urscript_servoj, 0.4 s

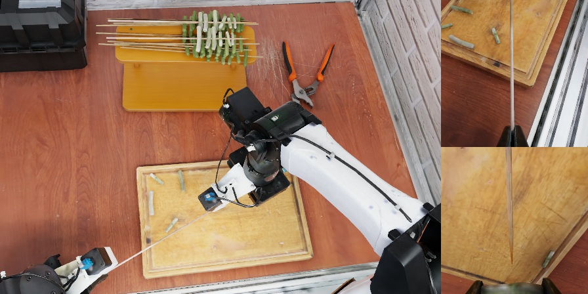R joints 32 93 73 -70 0 -88, 246 -153 117, -1 0 -100, 87 50 -1, 46. L joints -67 25 20 -40 -5 -5, 89 123 105, 35 -61 -71, -87 -49 -1, 1. Camera -4 -5 872, 40 -11 -91, -5 -99 10
servoj([0.5661, 1.6287, 1.2769, -1.2163, 0.0063, -1.5437]) # right
rq_move(122) # right
servoj([-1.1774, 0.4419, 0.3512, -0.6948, -0.0924, -0.0795]) # left
rq_move(252) # left

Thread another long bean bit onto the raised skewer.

servoj([0.5666, 1.6351, 1.2859, -1.2191, 0.0063, -1.5340]) # right
rq_move(131) # right
rq_move(255) # left
